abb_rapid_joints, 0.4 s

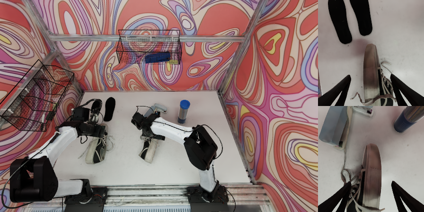R joints 50 111 87 -58 25 63, 303 -46 100, 39 -18 -90, -27 -96 7, 83. L joints 1 78 51 -37 2 10, 318 305 107, 44 -3 -90, -15 -99 -4, 84. Camera -118 -57 873, 63 -1 -78, -1 -100 0
T_ROB_R: MoveAbsJ [50.0,111.2,87.1,-58.4,24.9,63.3], vmax, fine, tool0;
T_ROB_R: g_MoveTo 82.5;
T_ROB_L: MoveAbsJ [0.8,78.3,51.1,-36.7,1.8,10.3], vmax, fine, tool0;
T_ROB_L: g_MoveTo 84.1;

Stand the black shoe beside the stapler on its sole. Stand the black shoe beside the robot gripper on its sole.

T_ROB_R: MoveAbsJ [48.8,112.3,84.7,-54.2,23.8,61.7], vmax, fine, tool0;
T_ROB_R: g_MoveTo 42.1;
T_ROB_L: MoveAbsJ [0.3,80.8,48.0,-32.7,0.8,9.0], vmax, fine, tool0;
T_ROB_L: g_MoveTo 44.5;
